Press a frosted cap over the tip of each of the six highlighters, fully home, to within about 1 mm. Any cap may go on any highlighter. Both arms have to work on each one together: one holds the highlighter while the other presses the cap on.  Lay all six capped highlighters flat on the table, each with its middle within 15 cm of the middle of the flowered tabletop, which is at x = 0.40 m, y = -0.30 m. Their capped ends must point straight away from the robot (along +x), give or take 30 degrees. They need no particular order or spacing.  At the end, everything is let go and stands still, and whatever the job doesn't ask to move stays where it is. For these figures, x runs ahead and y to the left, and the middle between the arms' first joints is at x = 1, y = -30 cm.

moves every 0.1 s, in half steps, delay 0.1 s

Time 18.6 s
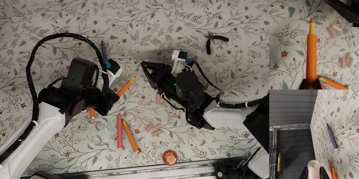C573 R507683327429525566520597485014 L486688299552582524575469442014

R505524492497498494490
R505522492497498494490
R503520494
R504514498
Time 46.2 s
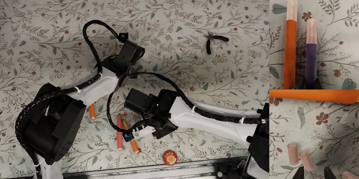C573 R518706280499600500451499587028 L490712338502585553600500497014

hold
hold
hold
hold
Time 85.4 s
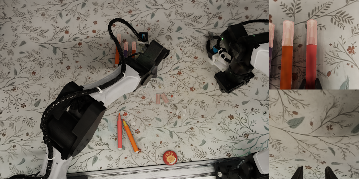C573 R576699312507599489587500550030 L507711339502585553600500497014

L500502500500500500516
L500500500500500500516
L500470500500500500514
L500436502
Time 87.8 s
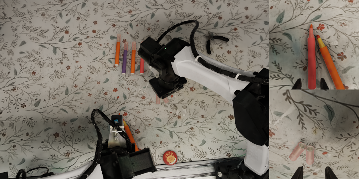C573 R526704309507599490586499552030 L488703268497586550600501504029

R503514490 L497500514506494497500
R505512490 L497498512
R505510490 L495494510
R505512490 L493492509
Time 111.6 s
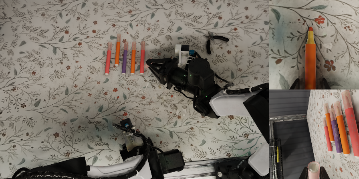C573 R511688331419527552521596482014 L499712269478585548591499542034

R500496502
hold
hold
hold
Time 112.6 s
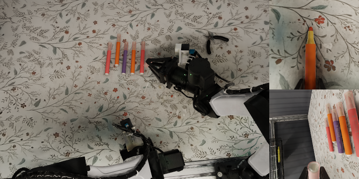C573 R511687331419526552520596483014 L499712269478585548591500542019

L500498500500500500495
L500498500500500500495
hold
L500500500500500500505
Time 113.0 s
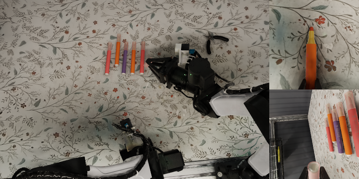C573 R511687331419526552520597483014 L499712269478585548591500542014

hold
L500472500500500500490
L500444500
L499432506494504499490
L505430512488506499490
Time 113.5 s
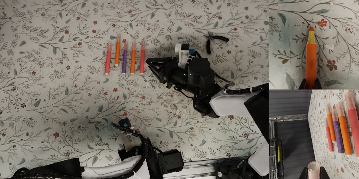C573 R511687331419526552520596483014 L498708268478585548591500542014

L495448530468524497490
L486464541446540495490
L481468559440570479490
L488464567441596461490
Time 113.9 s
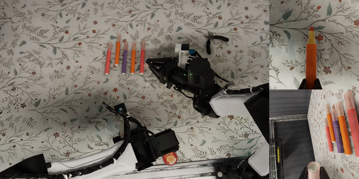C573 R511687331419526552521596483014 L494699276483591537593503537014

L502460572467622445490
L512462573492638433490
L522466570520638435490
L529458579544632434490
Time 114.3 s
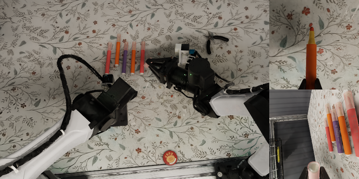C573 R511687331419526552521596483014 L485693288514597519599486500014

R489500487 L542454576553608442490
R480502476 L554452571556588453490
R473502467 L561458556545562466490
R467504459 L556468543532542475490
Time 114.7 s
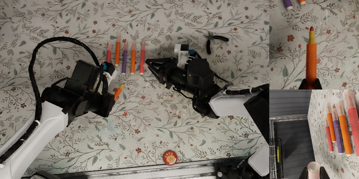C573 R509687330419526552521596484014 L483690297542588521585470456014

R481504470 L543478534522526482490
R495506484 L536484529516516483490
R507506493498506502490 L532482529513512485490
R507506493 L530482529511510485490
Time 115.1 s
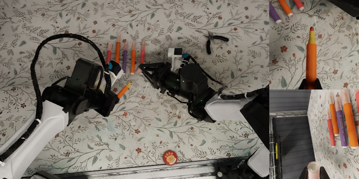C573 R505687327418527551522596484014 L486689298547585521578470446014

R507506491 L530482527511510485490
R505506490 L530482527511510485490
R501504492 L526480526511508487490
R499500494 L520480524511504491490
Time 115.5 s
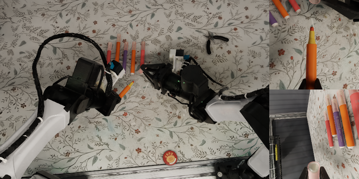C573 R506688326419527552521596483014 L488690299550584521576468443014

R498498496 L512482519509502493490
L507488513506500497490
L502496504
hold
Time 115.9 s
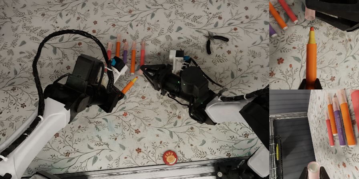C573 R506687326419526553520596483014 L490687301554581524574468441014

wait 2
R498504498 L494502501500498504490
R496504496498500498490 L490504503501496506490
R495504493 L490504503501496506490
R495504493 L490504503499496506490
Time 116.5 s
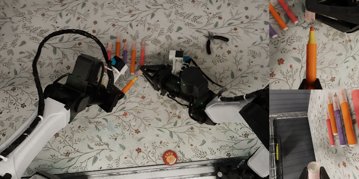C573 R506687325419526552520596483014 L490687302554581524574468441014

R493504493498500496490 L492504501
R491504491 L492504501
R487504487500498496490 L494504499
R483506482 L494504499
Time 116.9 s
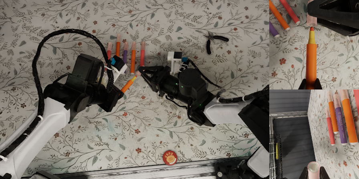C573 R504687324419526552521597484014 L489687302553581525575469441014

R484508480 L496504500500500502490
R484508480 L498502500
R480506474498494498490 L503492510506500499490
R475506466496488498490 L510482523512500495490
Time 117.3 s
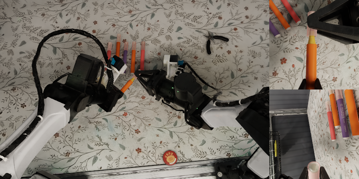C573 R501687321419527552521596484014 L489687302552582525575470441014

R461504440496476500490 L522460544523500488490
R445504415494464501490 L533440563534500481490
R439506396494454501490 L543416580544500476490
R433506374492440501490 L554392599557502469490
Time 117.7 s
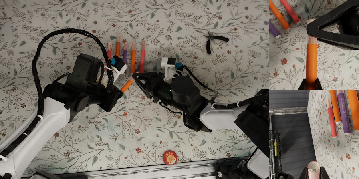C573 R500687319419526552521596484014 L489687303552581525574471440014

R428506363490434503490 L557380605563502467490
R427506353490430503490 L560370612567502464490
R427506353490430503490 L560370612567502464490
R426506355490430503490 L560370612567502466490
R426506355490430503490 L560370612567502466490
R426506355490430503490 L560370612567502464490
R426506355490430503490 L558370614567500464490
R426506355490430503490 L558370612567500464490
R426506355490430503490 L560370612567502464490
R426506355490430503490 L560370612567502464490
R445506395492448501490 L545408584548500474490
R461506436496468500490 L529444557530498483490
R483506468498486498524 L514474527515498491490
R502506502500502496524 L498502498498498500490
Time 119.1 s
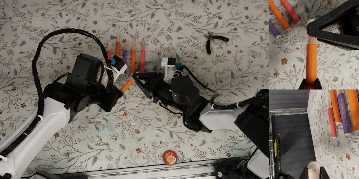C573 R499687319419526552521596484016 L489687303552581525574471440014

R502506504500502496518 L500504496
R514506519500508496500 L495512486492498501490
R534500503500508496500 L497510488492498501490
R551492488500506496500 L497510490494498501490
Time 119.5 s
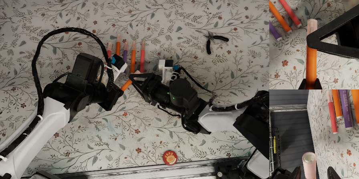C573 R498687316418527550521596484036 L489687303553581526574471440014

R568486480 L511514507496490504490
R570480484 L524520526497480508490
R592484486 L552534567503462514490
R612490484499500492500 L578538599510448519490
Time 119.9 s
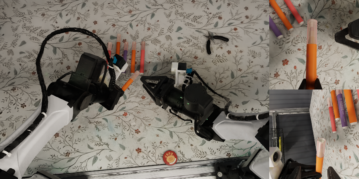C573 R508682313419524554519597485036 L491689305548584526578473444014

R628490479497496492500 L593542631516432523490
R631488475495494492500 L593542649522420528490
R605502471493490489500 L580538646524416526490
R577518467487486489500 L567536632522418526490
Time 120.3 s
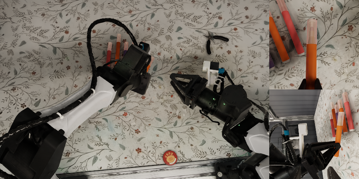C573 R531673313422519560516598489036 L509698323528588539592487464014

R535540469483482486500 L528538589514434521490
R511550471479484488500 L503540553511450517490
R498548478481486490500 L479548514503468514490
R497538484487490493500 L478550500501480510490
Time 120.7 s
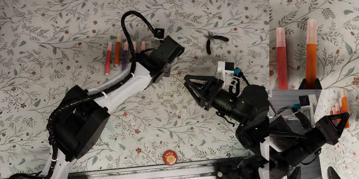C573 R538673310420521557518598488036 L519705338509585551599496489014

R499530490491494493500 L482544500501486506490
R501528492491496493500 L488538499502490504490
R502522496492498495500 L488530497502492504490
R502514498494498495500 L488528495502494504490
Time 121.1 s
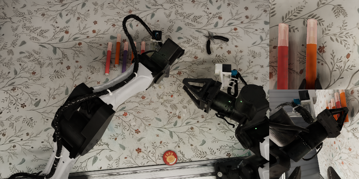C573 R537675309419525553520597486036 L518709339505585552600498494014

R502508500 L487524493501494506490
L487526491499494506490
L485526491499494506490
R500494504 L485526489499494506490
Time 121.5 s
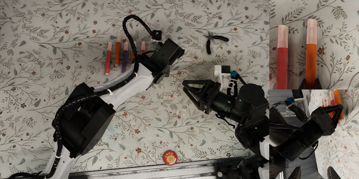C573 R538678308419528552522596483036 L518709339505585553600498494014

R500494504 L487524491499496506490
R500494504 L495514493
R500494502 L500504498
R500494502 L500502496
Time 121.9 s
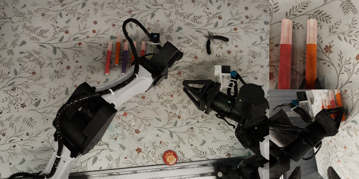C573 R538678308419528552522596483036 L516712339502585553600500497014

R500494502 L500502496
R500494502 L500502496
R500494502 L500502496
R500494502 L500502496
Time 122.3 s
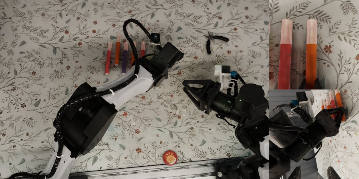C573 R538678309419528552522596483036 L516712339501585553600501497014

R498494502 L500502496
R498494502 L500502496
R498494502
R498494502
R498496500
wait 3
L500502498498500500517
L500502498498500500517
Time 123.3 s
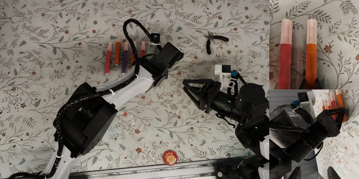C573 R538677309419527552522596484036 L516712339501585553600501497015

L500472500498500500513
L502438502
L502420502
L505402507
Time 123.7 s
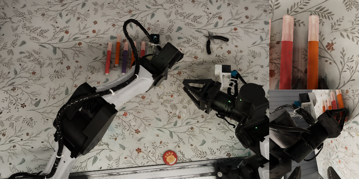C573 R538677309419527552522596484036 L515712337499586551600502497029

L502398502507500495500
L496398496509500493500
L472396471509500493500
L450400447509500493500
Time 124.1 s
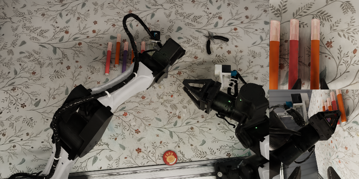C573 R538677309419527553522596484036 L514705336499587550600503497029

L430406426507500495500
L430404426509500493500
L447412443511500491500
L459424458509500493500
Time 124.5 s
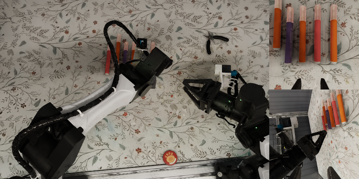C573 R538677309420527553522596484036 L502695323499587550600503497029

L480446480507500495500
L491464493504500496500
L496474500
L498476500
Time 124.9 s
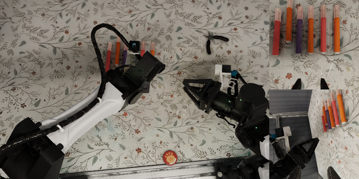C573 R538677309420527553522596484036 L499690319500586551600502497029

L498474500
L500472502504500496500
L500472502506500497500
L502476504504500496500
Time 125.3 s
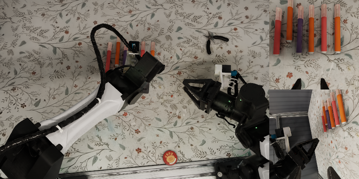C573 R538677309420527553522596484036 L499690319500586551600502497029

L502484504
L502494504
L502496504
L502496504
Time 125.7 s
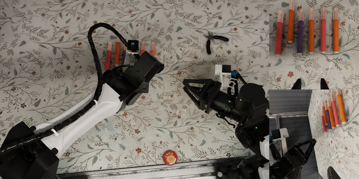C573 R538677309420527553522596484036 L499688319501585552600501497029

L504496504
L504496504
L504496504
L502496504
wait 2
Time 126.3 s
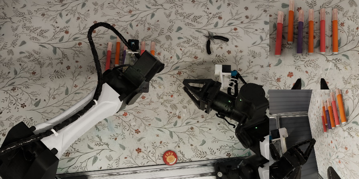C573 R538677309420527553522596484036 L499687319501585552600500497029

hold
hold
hold
hold
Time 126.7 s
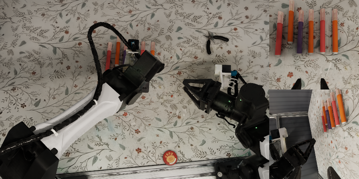C573 R538677309420527553522596484036 L499687319501585553600500497029

hold
hold
hold
hold
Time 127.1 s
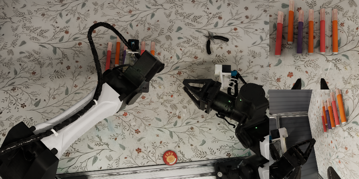C573 R538677309420527553522596484036 L499687319501585553600500497029

hold
hold
hold
hold
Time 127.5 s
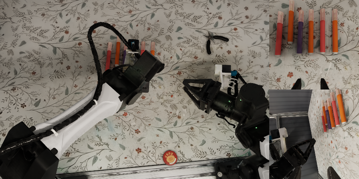C573 R538677309420527553522596484036 L499687319501585553600500497029

done
